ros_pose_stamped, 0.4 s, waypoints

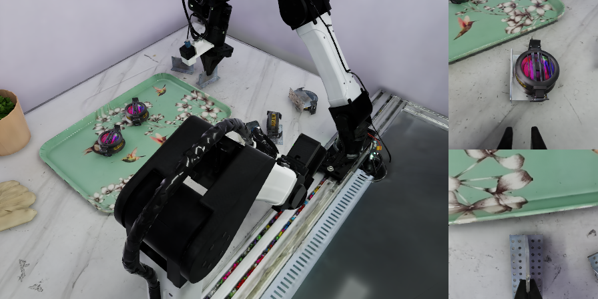R 453 -287 49, 5 27 -96, 100 -9 2, 2. L 133 -47 66, 75 -31 -58, -42 -90 -7, 11. Camera -127 331 648, 43 -51 -75, -76 -65 1
right_pose: {position: {x: 0.4530, y: -0.2875, z: 0.0487}, orientation: {x: -0.729, y: -0.671, z: -0.108, w: 0.084}}
right_gripper: {position: 0.0022}
left_pose: {position: {x: 0.1327, y: -0.0473, z: 0.0658}, orientation: {x: 0.864, y: -0.210, z: 0.453, w: 0.069}}
left_gripper: {position: 0.0114}

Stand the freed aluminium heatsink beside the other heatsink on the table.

right_pose: {position: {x: 0.4507, y: -0.2951, z: 0.0356}, orientation: {x: -0.731, y: -0.671, z: -0.095, w: 0.085}}
right_gripper: {position: 0.0000}
left_pose: {position: {x: 0.1378, y: -0.0402, z: 0.0599}, orientation: {x: 0.859, y: -0.221, z: 0.460, w: 0.033}}
left_gripper: {position: 0.0112}
